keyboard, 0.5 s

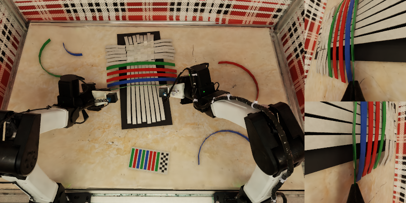R 106 819 428, -39 71 59, -2 -65 76, 1. L -168 822 404, 56 57 60, 14 65 -75, 1. Camera 859, 1 92 40, 100 -1 0

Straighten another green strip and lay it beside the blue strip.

R> f9 w12 e1 x1 L> f9 w5 x1
